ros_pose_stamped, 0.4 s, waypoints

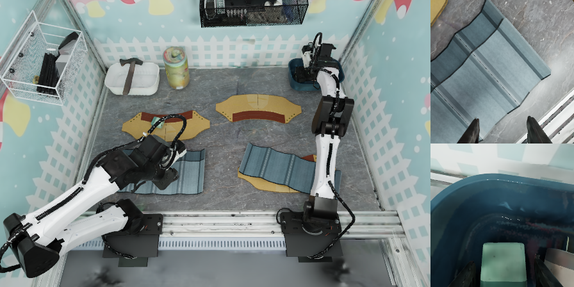R 665 -383 35, 64 12 -76, 19 -98 0, 53. L 142 166 133, 30 -30 -91, -70 -71 0, 42. Camera -169 4 902, 48 1 -88, -1 -100 -2
right_pose: {position: {x: 0.6648, y: -0.3834, z: 0.0351}, orientation: {x: -0.934, y: -0.088, z: -0.346, w: 0.031}}
right_gripper: {position: 0.0525}
left_pose: {position: {x: 0.1419, y: 0.1665, z: 0.1329}, orientation: {x: 0.904, y: -0.370, z: 0.198, w: 0.082}}
left_gripper: {position: 0.0419}

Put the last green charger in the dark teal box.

right_pose: {position: {x: 0.6532, y: -0.3735, z: 0.1522}, orientation: {x: -0.902, y: -0.100, z: -0.419, w: 0.020}}
right_gripper: {position: 0.0537}
left_pose: {position: {x: 0.1417, y: 0.1664, z: 0.1329}, orientation: {x: 0.904, y: -0.371, z: 0.198, w: 0.082}}
left_gripper: {position: 0.0416}
